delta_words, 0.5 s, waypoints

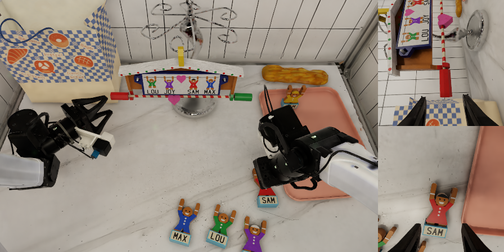R 208 629 280, 0 96 27, 98 -6 21, 54. L -211 563 434, 71 4 70, -2 100 -4, 46. Camera 714, 1 83 56, 100 -1 0

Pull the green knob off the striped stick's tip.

R right 1 up 22 away 37 tipaway 19 ccw 19 tipright 7 open 1 L close 1
